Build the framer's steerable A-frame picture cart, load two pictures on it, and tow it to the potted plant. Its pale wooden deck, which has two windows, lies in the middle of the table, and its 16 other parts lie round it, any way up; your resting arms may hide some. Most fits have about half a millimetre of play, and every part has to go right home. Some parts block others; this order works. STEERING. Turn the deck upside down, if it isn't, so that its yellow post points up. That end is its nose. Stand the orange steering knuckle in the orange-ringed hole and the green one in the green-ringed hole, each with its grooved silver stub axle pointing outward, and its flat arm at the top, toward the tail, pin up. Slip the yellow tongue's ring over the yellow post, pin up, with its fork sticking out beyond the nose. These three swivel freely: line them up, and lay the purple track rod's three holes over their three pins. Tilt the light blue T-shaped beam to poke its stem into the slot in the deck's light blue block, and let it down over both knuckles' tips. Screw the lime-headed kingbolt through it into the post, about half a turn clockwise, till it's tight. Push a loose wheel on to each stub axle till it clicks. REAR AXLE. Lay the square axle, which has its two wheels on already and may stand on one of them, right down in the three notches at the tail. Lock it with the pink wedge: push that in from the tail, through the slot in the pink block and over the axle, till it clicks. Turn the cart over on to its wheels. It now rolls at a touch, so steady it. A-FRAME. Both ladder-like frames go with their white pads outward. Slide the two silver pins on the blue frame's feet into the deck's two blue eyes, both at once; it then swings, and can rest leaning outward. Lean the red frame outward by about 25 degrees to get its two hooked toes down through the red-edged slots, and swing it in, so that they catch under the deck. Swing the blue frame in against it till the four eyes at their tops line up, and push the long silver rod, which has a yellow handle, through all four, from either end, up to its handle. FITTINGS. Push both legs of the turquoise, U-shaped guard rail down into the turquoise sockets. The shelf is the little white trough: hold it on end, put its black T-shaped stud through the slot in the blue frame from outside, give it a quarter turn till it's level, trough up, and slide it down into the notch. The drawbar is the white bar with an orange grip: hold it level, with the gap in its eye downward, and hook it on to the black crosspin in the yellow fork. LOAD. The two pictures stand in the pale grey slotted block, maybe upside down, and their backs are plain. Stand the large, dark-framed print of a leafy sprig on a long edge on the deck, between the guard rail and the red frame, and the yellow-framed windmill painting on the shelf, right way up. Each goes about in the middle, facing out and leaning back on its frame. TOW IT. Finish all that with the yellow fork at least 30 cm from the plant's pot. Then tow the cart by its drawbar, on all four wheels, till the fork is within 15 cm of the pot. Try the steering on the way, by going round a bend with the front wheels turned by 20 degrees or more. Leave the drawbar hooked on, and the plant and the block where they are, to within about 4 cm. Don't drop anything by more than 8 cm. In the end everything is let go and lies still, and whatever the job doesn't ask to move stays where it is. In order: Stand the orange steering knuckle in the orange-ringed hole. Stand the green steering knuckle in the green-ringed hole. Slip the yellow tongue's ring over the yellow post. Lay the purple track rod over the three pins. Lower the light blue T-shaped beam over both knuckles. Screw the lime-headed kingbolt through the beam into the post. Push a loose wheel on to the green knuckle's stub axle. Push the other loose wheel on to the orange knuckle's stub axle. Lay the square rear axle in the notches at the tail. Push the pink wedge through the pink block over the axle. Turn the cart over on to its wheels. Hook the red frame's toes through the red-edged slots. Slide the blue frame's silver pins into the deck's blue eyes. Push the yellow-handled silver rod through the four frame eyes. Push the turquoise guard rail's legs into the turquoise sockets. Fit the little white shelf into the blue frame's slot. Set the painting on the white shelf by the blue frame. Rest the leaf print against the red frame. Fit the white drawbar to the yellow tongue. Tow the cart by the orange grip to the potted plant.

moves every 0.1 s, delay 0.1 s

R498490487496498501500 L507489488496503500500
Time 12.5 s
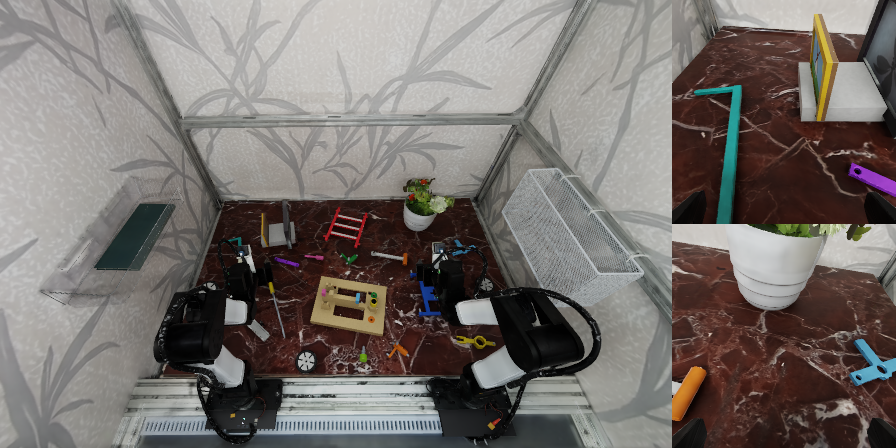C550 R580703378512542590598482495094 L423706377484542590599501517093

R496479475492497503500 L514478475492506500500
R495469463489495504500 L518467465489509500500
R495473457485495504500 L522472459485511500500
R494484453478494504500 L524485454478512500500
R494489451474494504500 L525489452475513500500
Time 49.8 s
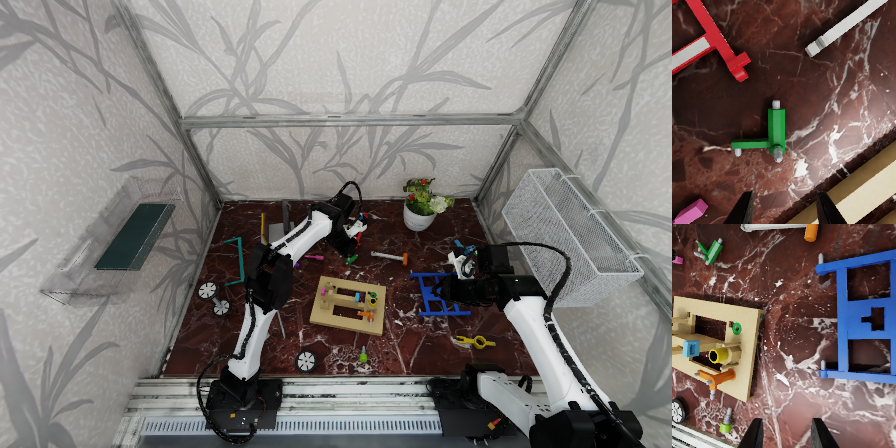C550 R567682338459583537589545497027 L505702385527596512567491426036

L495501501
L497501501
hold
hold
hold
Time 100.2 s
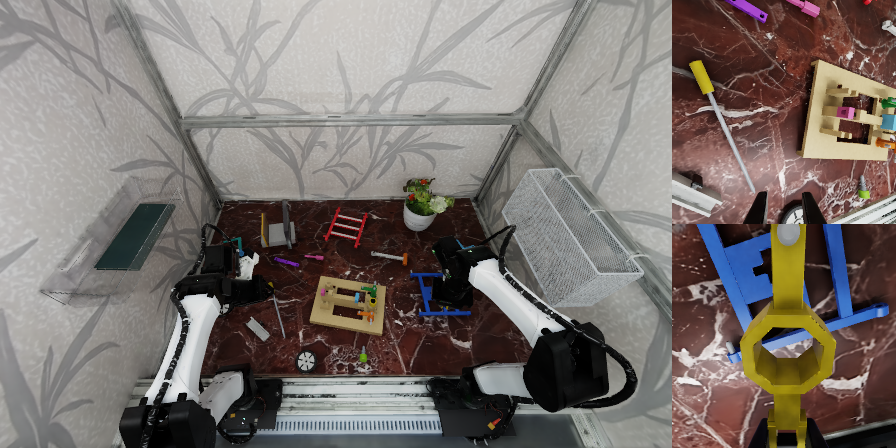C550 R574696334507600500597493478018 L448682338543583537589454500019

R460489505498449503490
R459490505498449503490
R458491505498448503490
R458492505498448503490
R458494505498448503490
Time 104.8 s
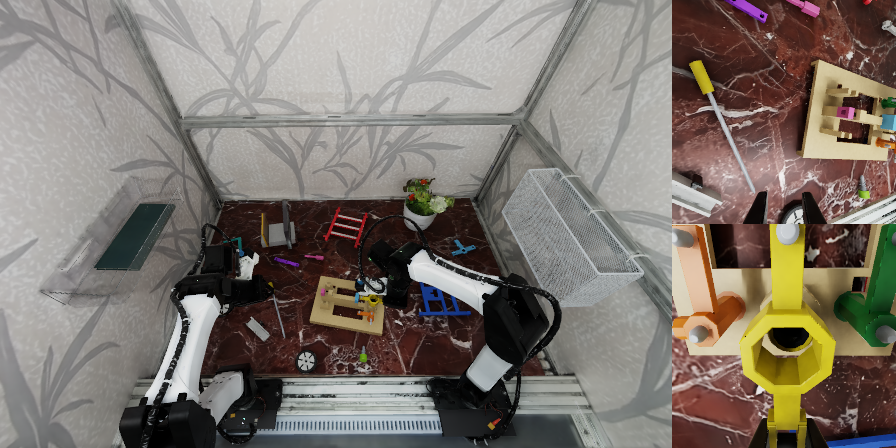C550 R538704338501600499520501598018 L448682338543583537589454500019

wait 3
R501501501
R501501502
R501502502
R501503501
R501505501
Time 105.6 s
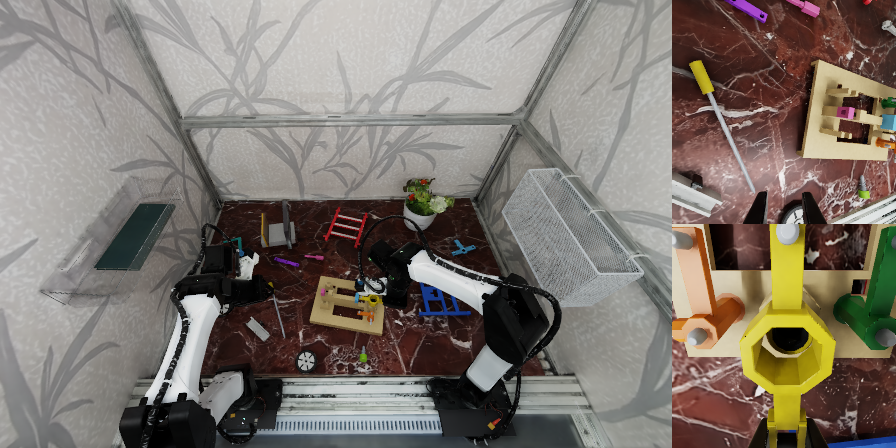C550 R538704338501600499520501598018 L448682338543583537589454500019

R501507501
R501509500
R501510500
R501511500
R501511500
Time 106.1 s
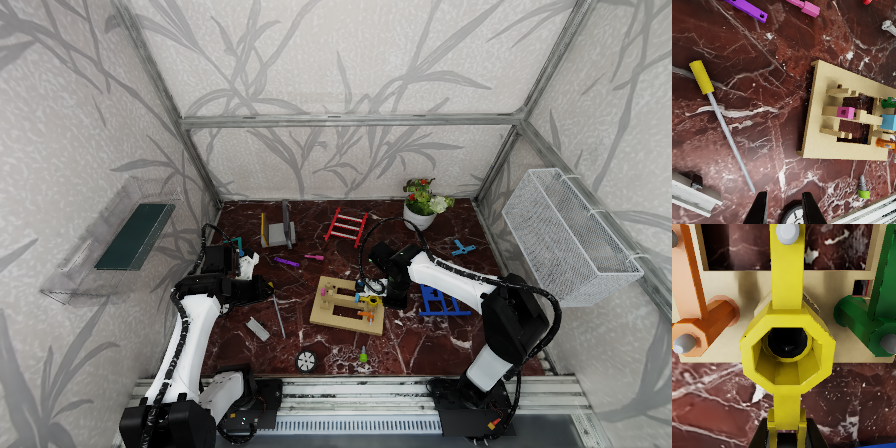C550 R538706338500600500520500598018 L448682338543583537589454500019

R501511500
R501511500
R501508500
R501506500
R501504500
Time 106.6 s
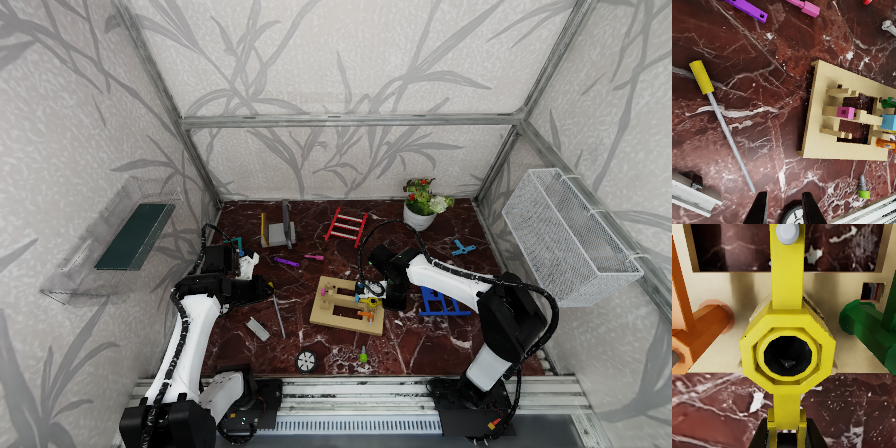C550 R538709338500600500520500598018 L448682338543583537589454500019

R501503500
R501503500
R501503500
R501502500
R501502500
R501502500
R501502500
R500500500500500500490
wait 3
L505510517496487503500
L509520535491474506500
R500500500500500500514 L509528548488463509500
R500500500500500500510 L502528557489455511500
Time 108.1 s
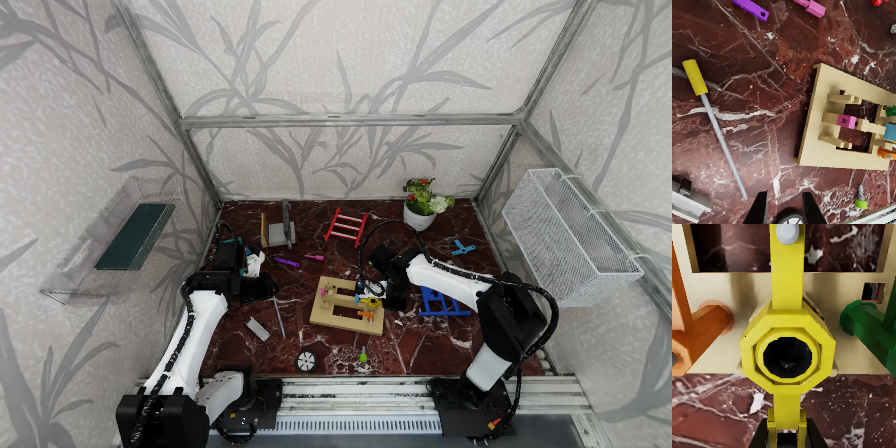C550 R538709338500600499520501598020 L453687343535588533590459514019

R500500500500500500507 L497524561492452512509
R500498500 L496518561495452513509
R500487501 L496517557495454512513
R500478501 L496520550494456512508
R503465501501505503500 L496522546492456513508
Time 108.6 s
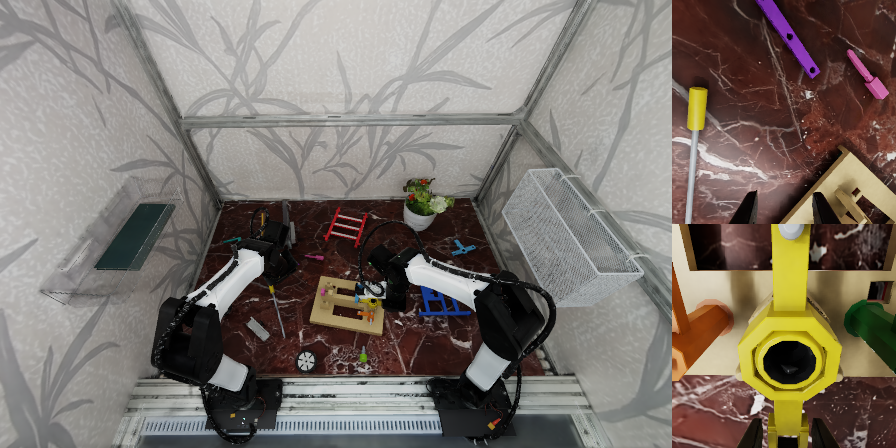C550 R538710338501600498520502598028 L457697362509595529579476557033

R505454502502509505500 L497524543490456514500
R515450499502522511500 L497527540488455515505
R521450496501532515500 L495529535485454516500
R526455494500539518500 L490522515488466514500
R526464491498542519500 L486513496490478511500
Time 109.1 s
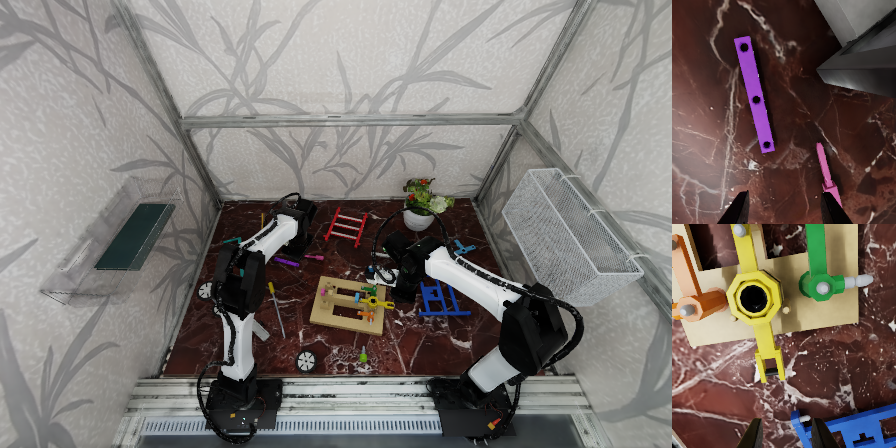C550 R543695340490599503540501592028 L463706386487597518543490589041

R524472490496543520500 L483504479492488509500
R522476492496543521500 L486500483494493508500
R521478494497544522500 L489500489496496507500
R520479495499544523500 L490500491497498506500
R519482498500543523500 L493500494497499505500
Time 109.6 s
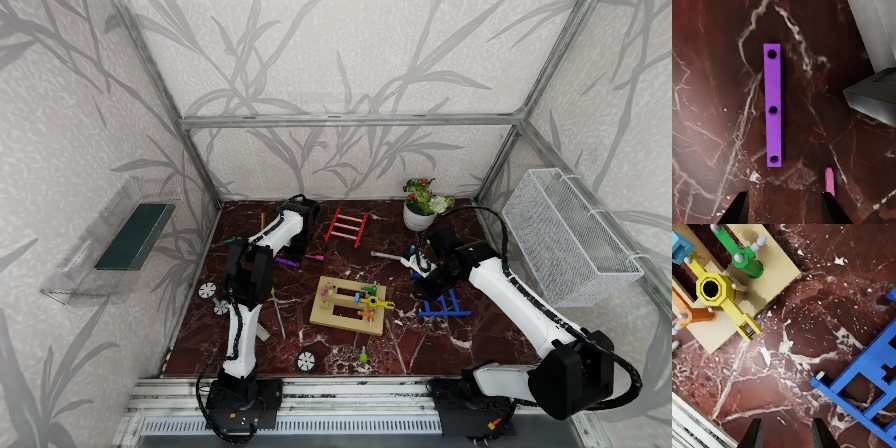C550 R557685338470595513584519551028 L460708384478597509531498595041

R519484500501543523500 L495500496498500503500
R519489503501543523500 L498500498
R520493504502543523500 L499502499
R511493505502530517500 L500502500
R502491507503517511500 L501502500
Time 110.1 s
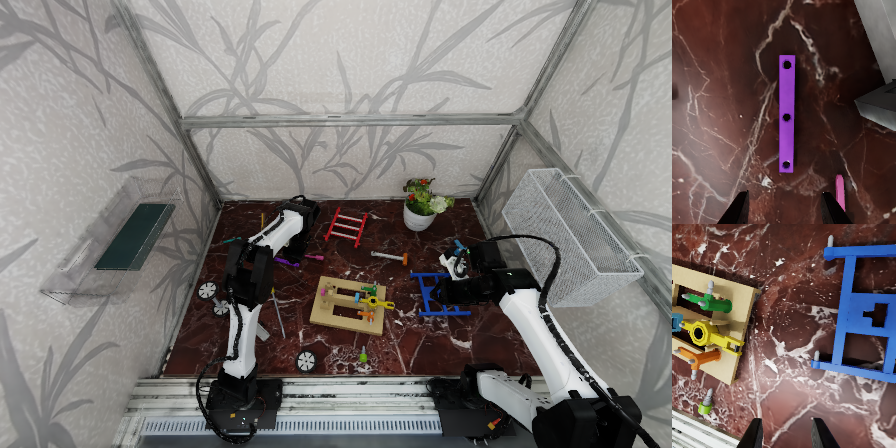C550 R568684336462587532591541500028 L459708383475597508530500595041

R496490509504507506500 L501502500
R496492508504503504500 L501502500
R496493506504502503500 L501502500
R497494505504501502500 L501502500
R497494504503500501500 L501502500
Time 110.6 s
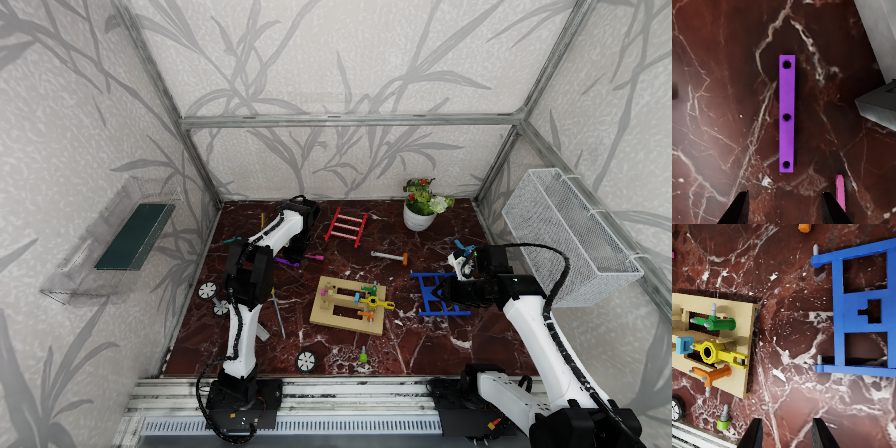C550 R567683338460584535589545495028 L459708383475597508530500595041

R498496502 L501502501
R499497501 L500502500
R500498501
hold
hold
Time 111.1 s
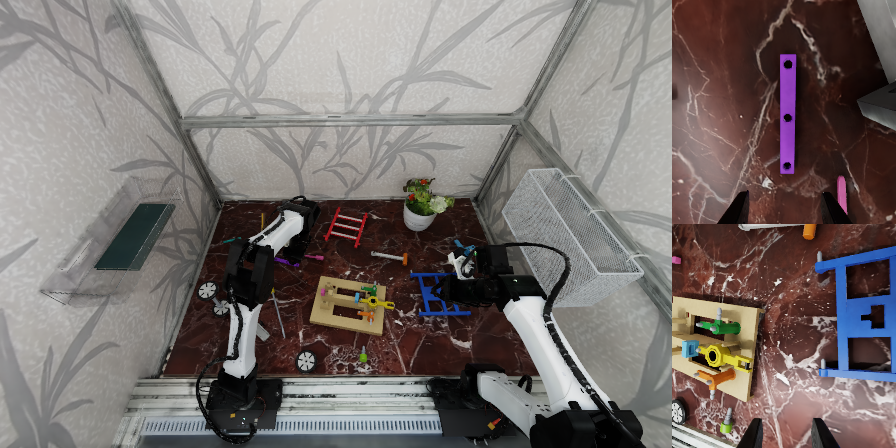C550 R567682338459584536589545496028 L459708383475597507530501595041

L498509502
L495517504
L495518502
L494521501
L493519501
L492518502
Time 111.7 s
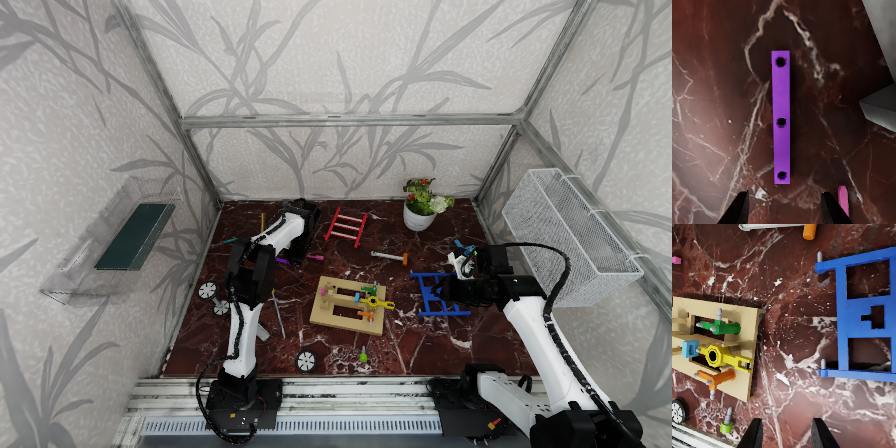C550 R567682338459584536589545496028 L459713384476597508532500595041

L492517501
L493513501
L494512500
L493512500
L493513499
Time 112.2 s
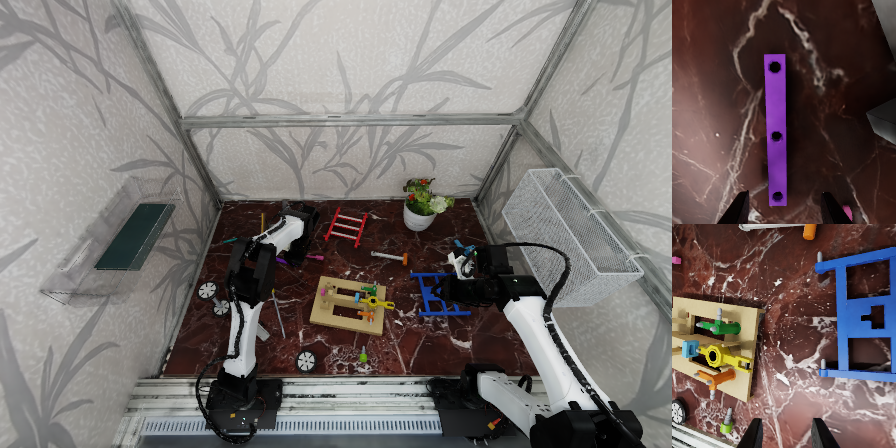C550 R567682338459584536589545496028 L458717385476597509532499595041

L492513498499499500492
L493512498499499500492
L494509498499499500489
L495506499499499500493
L495506498
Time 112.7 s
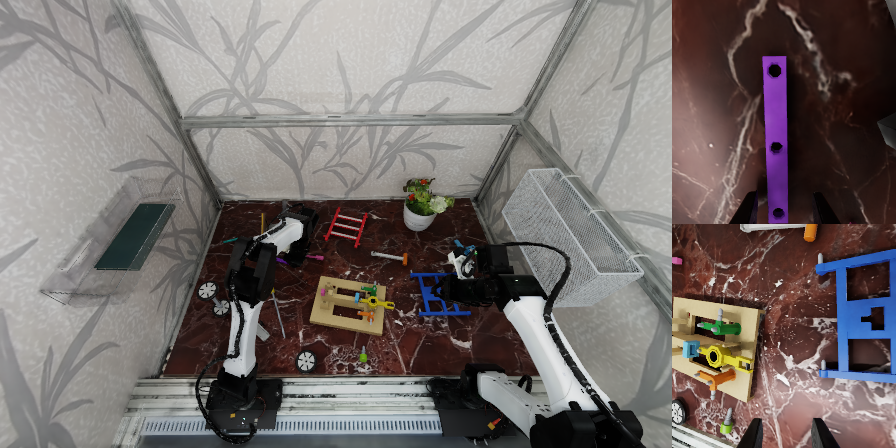C550 R567682339459584537589545496028 L458719385476597509532499595028

L494505498
L494505498
L494505498
L495505497
L497503497
L500502498
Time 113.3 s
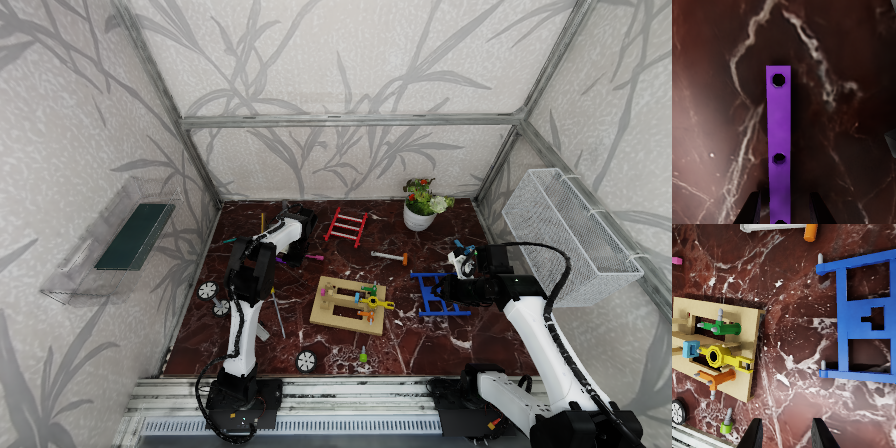C550 R567682339459584537589545496028 L456720385476597508531500595027

hold
hold
L501500500500500500492
L501500500500500500492
L501500500500500500485
L501500500500500500487
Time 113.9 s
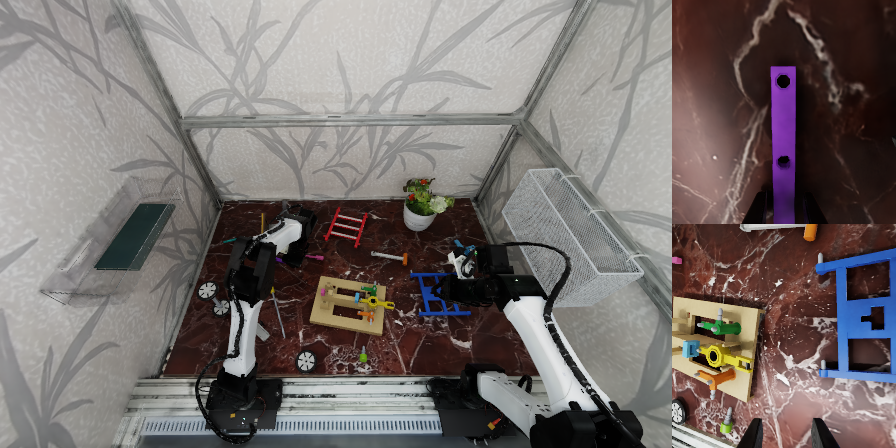C550 R567682338459584536589545496028 L456721385476597508531500595015

L501499500500500500490
L501499500500500500491
L501499500500500500495
L500499500500500500495
L500499501500500500495
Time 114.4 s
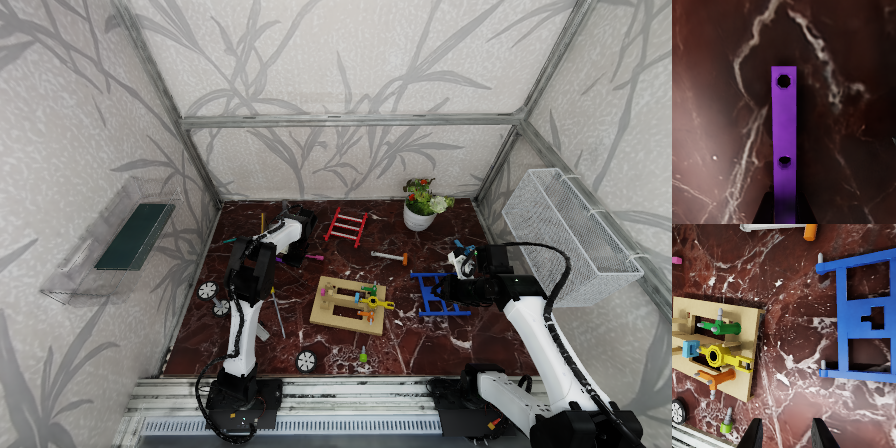C550 R567682338459584536589545496028 L456721385476597508531500595011

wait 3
L501485499
L502471497500501500490
L509460483501507500490
L515453468501513500490
L524444451502522499490
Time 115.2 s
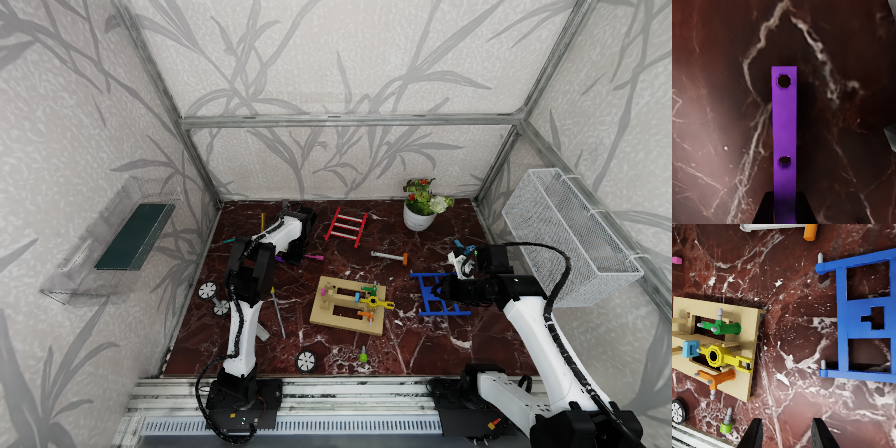C550 R567682338459584536589545496028 L457715381475597507535502594011

L530440444502528499490
L533441444502534499490
L535445446501538500490
L538454450500541500490
L540460454499544501490
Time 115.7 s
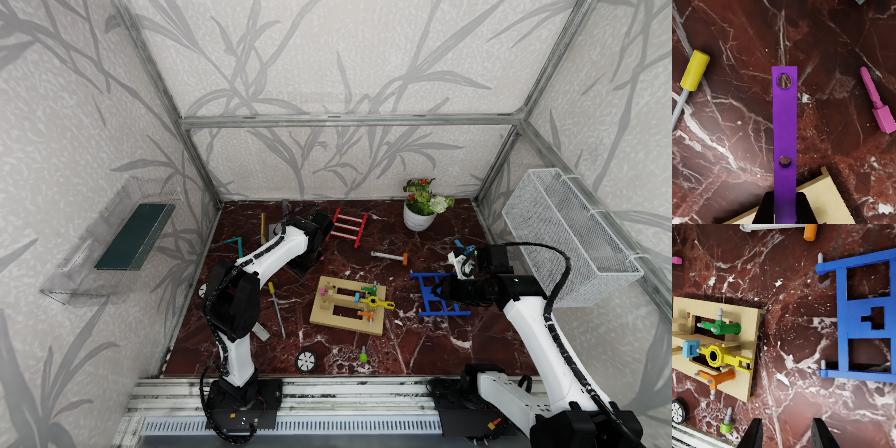C550 R567682338459584536589545496028 L472694361482596519571499570011

L544471459499545501490
L548479463499546501490
L557491466501545500490
L564498469502544498490
L568507472503540496490
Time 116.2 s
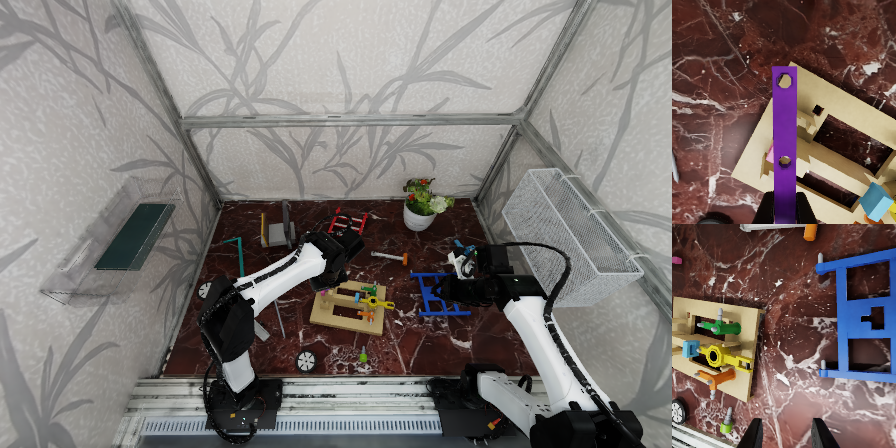C550 R567682338459584536589545496028 L490689346491597523597504525011

L570516475502536496490
L558523482502527496490
L547524488502520495490
L530519497503511494490
L517519502503506495490
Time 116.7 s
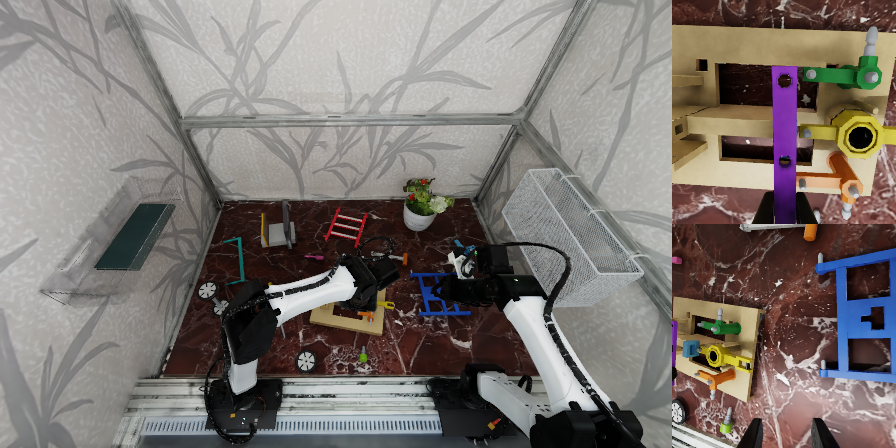C550 R567682338459584536589545496028 L511698335500597524599503485011

L508514503502503496490
L506507503502502496490
L506503502502501496490
L506503501501501497490
L505503501501501497490
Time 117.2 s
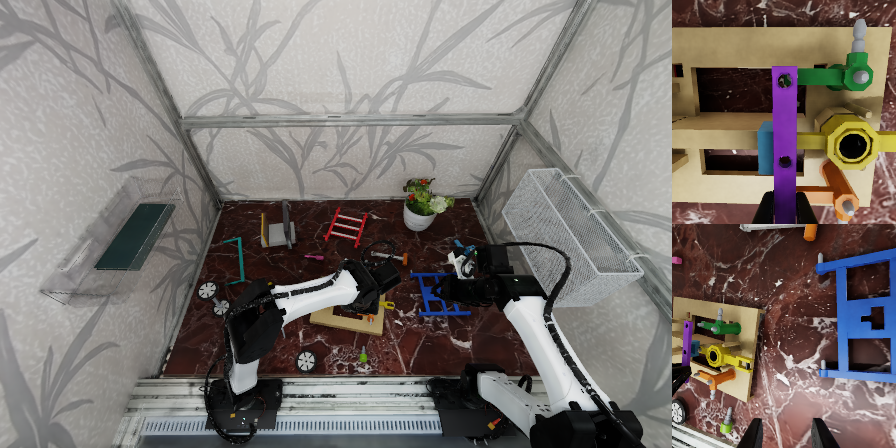C550 R567682338459584536589545496028 L512701336502597525598503482012

L505502502501501497490
L504502501501501497490
L504502501
L504502500
L504502500
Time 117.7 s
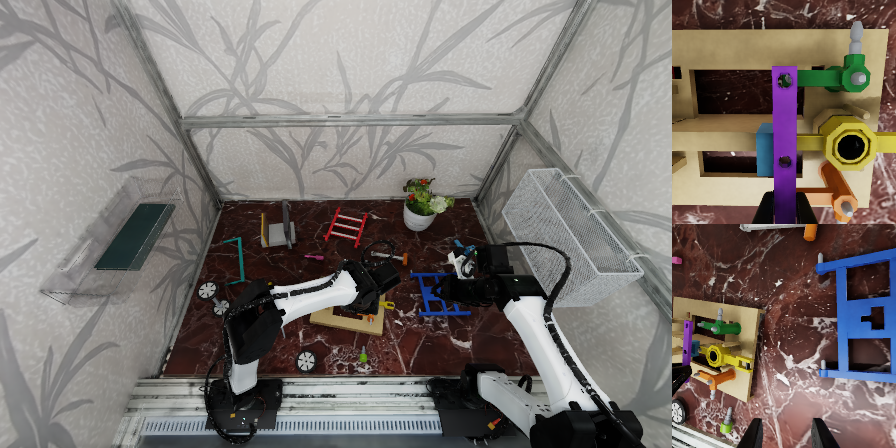C550 R567682338459584536589545496028 L513701336503597525598502482011

L504502500
L504505502
L503508502
L504508502
L504508502
L504508502
L504508502
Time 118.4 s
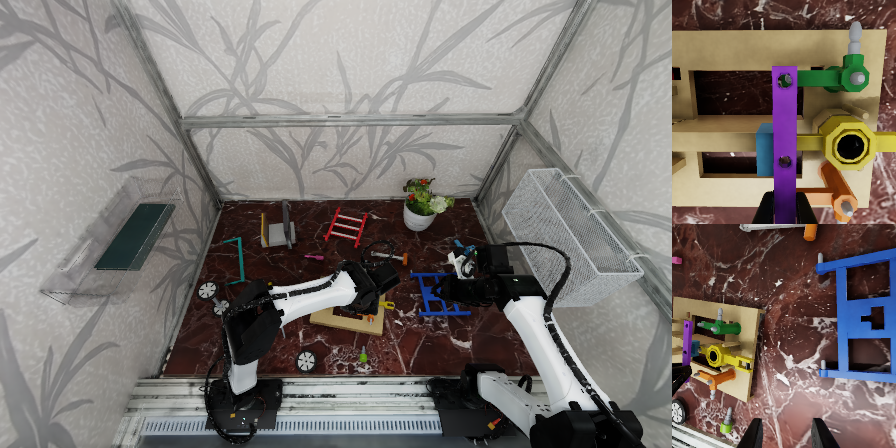C550 R567682338459584536589545496028 L513701336504597526598501481011

L504508502
L504507502
L504508502
L504507502
L504509501
L504511501
L504512501
L504513501
L504515501
L504517501
L504519501
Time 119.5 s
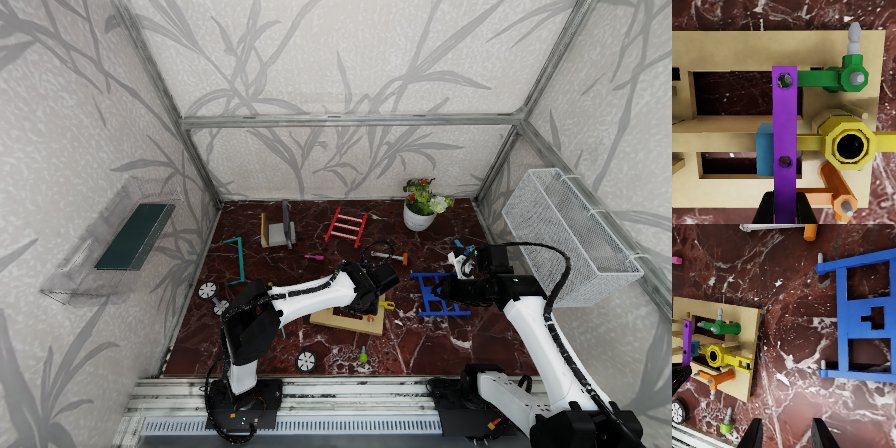C550 R567682338459584536589545496028 L513701336505596526598500481011

L504522501
L504522501
L500500500500500500490
hold
L500500500
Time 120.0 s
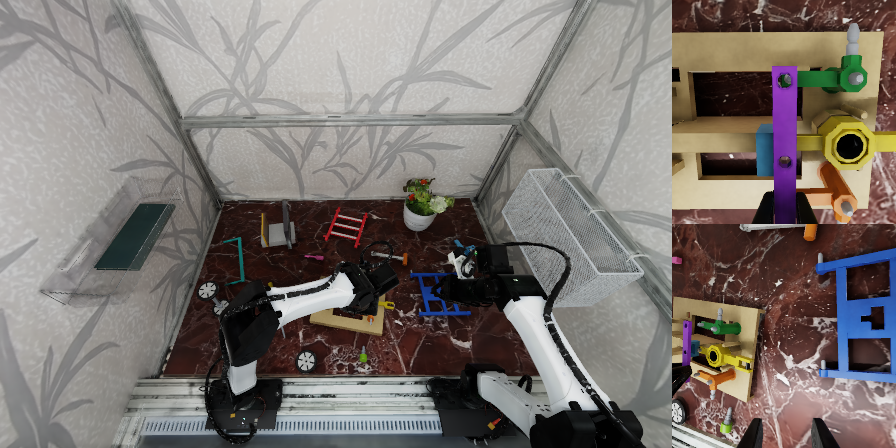C550 R567682338459584536589545496028 L513701336505596527598500481011

L500499500
hold
L502505500499500500490
L504510500497500500490
L504511500
L504511501
L504511503
L503511504
L502510504
L501510503
L500510502
L500511501
L500511499
L501511499
L502510498
L503511498
L505511499
L504510500
L504510502
L503510502
L502510501
L502510501
L502510501
L502511501
L502511501
L502510501
L502510501
L502510501
L502510501
L502513501
L503516501
L503518501
L503520501
L503520501
L500500500500500500490
hold
L500500500
L500499499
hold
L501502500498500500490
L502505500
L503506500497499500490
L503506500497499500490
L502506500
L502505501
L502505501
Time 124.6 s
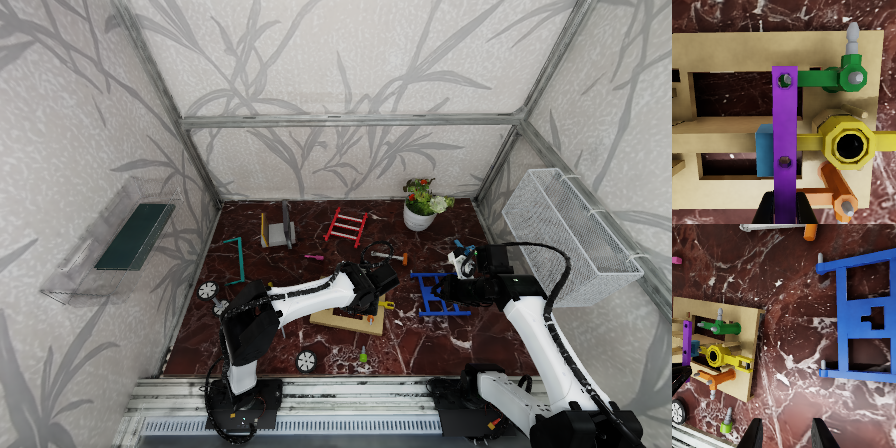C550 R567682338459584536589545496028 L513701336505596527598501481011

L502505501
L502505501
L502505501
L502505501
L502506501497499500490
L503507500495499500490
L503507500496499500490
L503507500496500500490
L503507500497500500490
L503507500497500499490
L503507500497500499490
L503507500497500499490
L503507500497499500490
L503507500497499499490
L503508500497500499490
L503510499497500499490
L503511499497500500490
L503512499497500499490
L503514499497500499490
L503516499497500500490
L503518499497500499490
L503521499497500499490
L503521499497500500490
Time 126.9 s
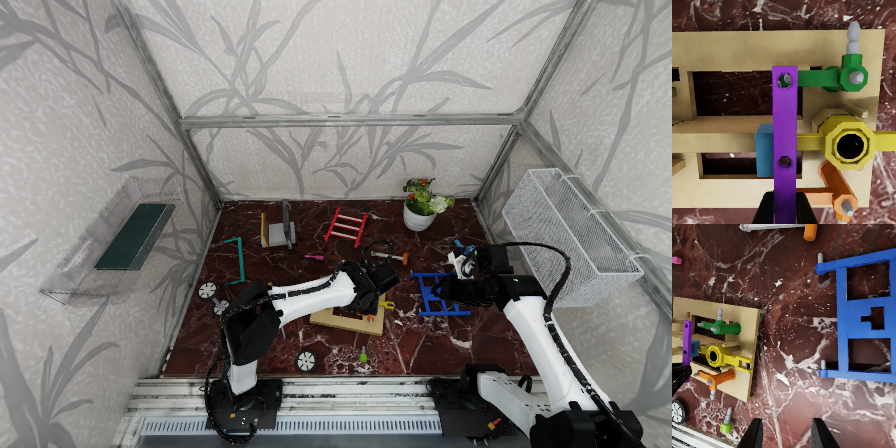C550 R567682338459584536589545496028 L513701336505596526598500481011

L500500500500500500490
hold
L500500500
L500499499
L500498499
L500498499
L503504499497500500490
L505509499496499500490
L505510498496499500490
L505510500496499500490
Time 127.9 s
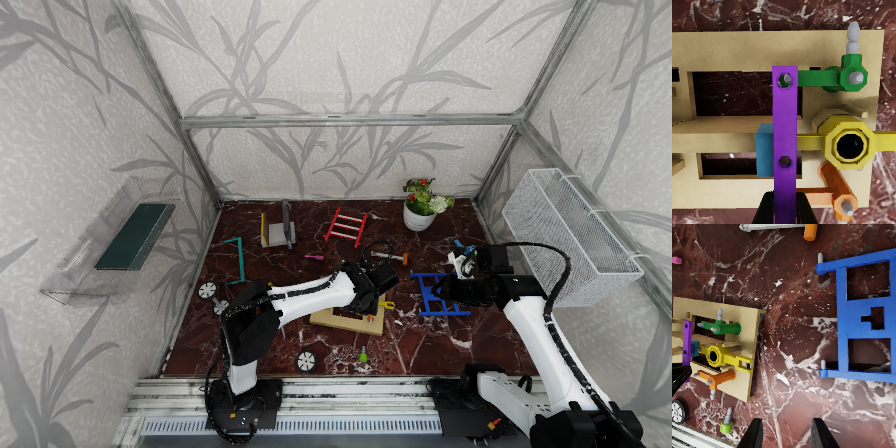C550 R567682338459584536589545496028 L513701336504596526598501481011

L505510501496500500490
L504510502497500500490
L503510502497499499490
L502510501497499499490
L501510501497499499490
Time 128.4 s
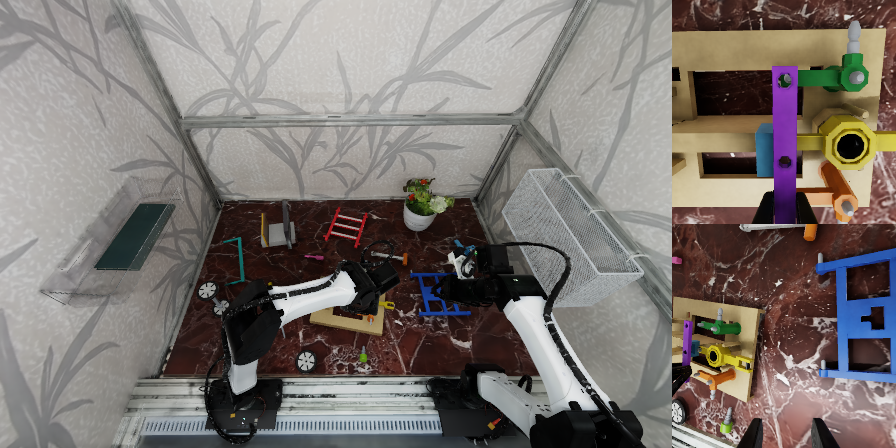C550 R567682338459584536589545496028 L513701336504597526598501481011

L501510499497499499490
L501510497497499499490
L502510497497499499490
L503510496497499499490
L504510497497499499490
L505510497497499499490
L505510499497500499490
L505510500497500499490
L504510500497500499490
L503510500497499499490
L503510500497499499490
L503510500497499499490
L503510499497499499490
L503510500497499499490
L503510500497499499490
L503510499497500499490
L503510499497500499490
L503510500497499499490
L503512499497499499490
L504515499497500499490
L504517499497500499490
L504520499497500499490
L500500500500500500490
hold
L500499500
L500499499
L500498499
L500498499
L501501499498500500490
L503503499497499499490
L503505499496499499490
L503504499497499499490
L503504499497499499490
L503504499497499499490
L503504499497499499490
L503504499497499499490
L503504499497499499490
L503504499497499499490
L503504499497499499490
L503504499
L503504499
L503504499
L503505500
L503506500
L503506500
L503506500
L503506500
L503506500
L503506499
L503506500
L503506500
L503506500
L503507500
L503509500
L503510500
L503511500
L503513500
L503515500
L503518500
L503520500
L503520499
L500500500500500500490
hold
L500500500
L500499499
L500498499
L500498499
L503504499498500500490
L505509499
L505510499497499500490
L505510501
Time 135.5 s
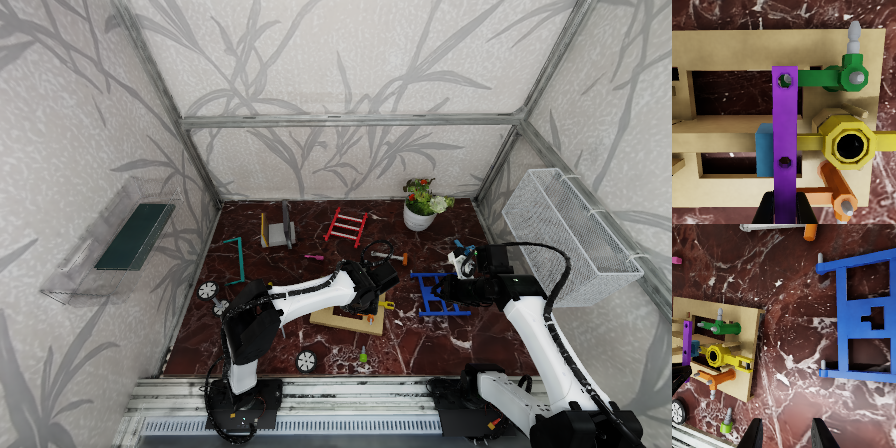C550 R567682338459584536589545496028 L513701336504597525598501481011

L505510502
L504510502
L503510502
L502510502
L501510501
L501510499
L501510498
L502510497
L503510496
L504510497
L505510497
L505510499
L504510501
L504510500
L503510500
L503510500
L503510500
L503510500
L503510500
L503510500
L503510500
L503510500
L503510500
L503513500
L503515500
L503518500
L504520500
L500500500500500500490
hold
L500500500
L500499499
L500498499
L499497499
L500497499
L501500499
L502503499498500499490
L503504499
L503504500
L503504500
L503504500
L503504500
L503504500
L503504500
L503504500
L503504500
L503504499
L503505499
L503505499
L503505499
L503505499
L503505499
L503505499
L503505499
L503505499
L503505499
L503507499
L503508499
L503509499
L503510499
L503512499
L503514499
L503516499
L500500500500500500490
hold
L500500500
L500499499
L500498499
L500498499
L502504499498500500490
L504509498
L505510499497500499490
L505510500
L504510501
L503510502
L502510502
L501510501
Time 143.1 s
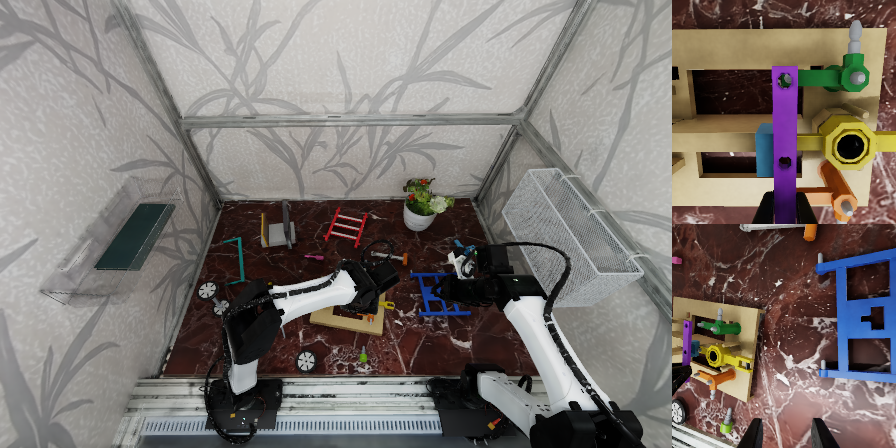C550 R567682338459584536589545496028 L513701336504597524598501481011

L500510500
L500510499
L501510497
L502510497
L502510496
L504510496
L505510497
L504510499
L504510500
L503510500
L502510499
L502510499
L502510499
L502510499
L502510499
L502510499
L502510499
L503510499
L502510499
L503512499
L503515499
L503517499
L503520499
L500500500500500500490
hold
L500500500
L500499499
L500498499
L500498499
L501501499
L502503499498500500490
L503505499
L503504499
L503504499
L502504500
L502504500
L502504499
L503504499
L503504500
L503504500
L502502499
L502500500
L502497500
L502495500
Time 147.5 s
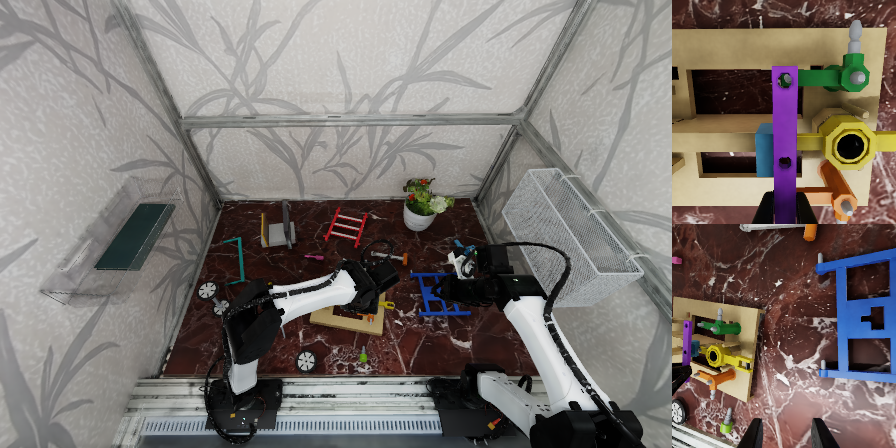C550 R567682338459584536589545496028 L513701336504597524598501481011

L504496499
L506496498
L505498499
L504497501
L502496503
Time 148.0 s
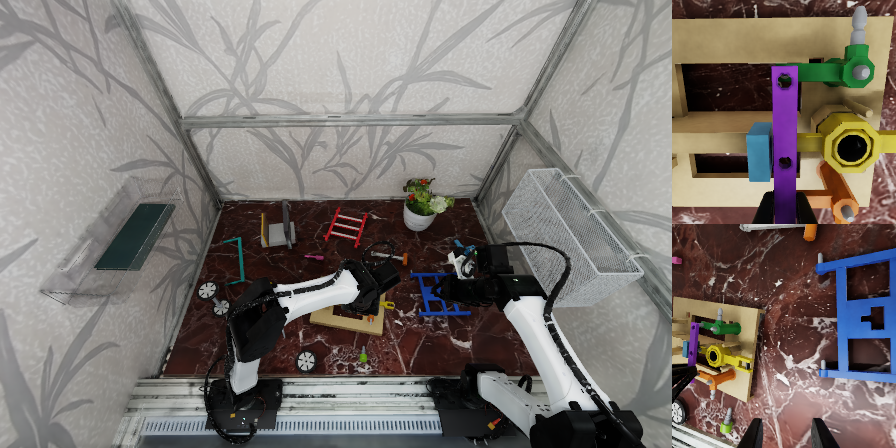C550 R567682338459584536589545496028 L513703335503598521598501481011

L500497503
L499497502
L498497501
L498496501
L498496501
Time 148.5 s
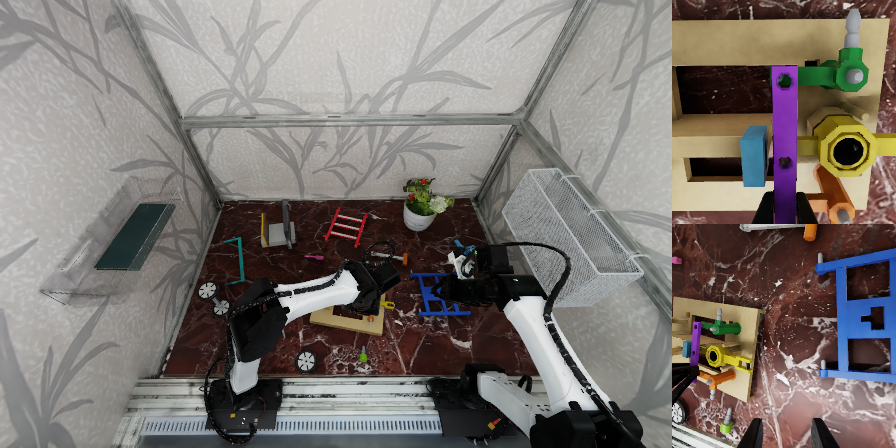C550 R567682338459584536589545496028 L514704335504598521598500481012

L498496501
L498496501
L498496500
L498496501
L498496501
L499495501
L499495501
L499495501
L499496501
L499496501
L499497501
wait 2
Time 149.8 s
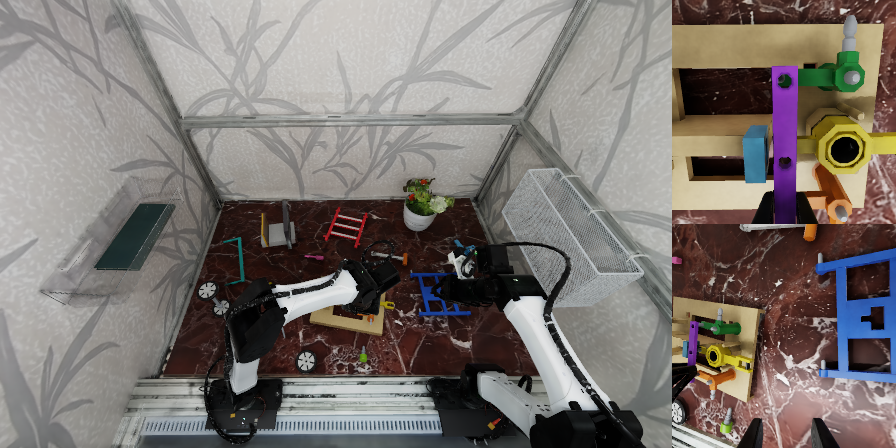C550 R567682338459584536589545496028 L514703335505597523598499481012

hold
L499502500
L498503501499500501490
L498502501
L499502501
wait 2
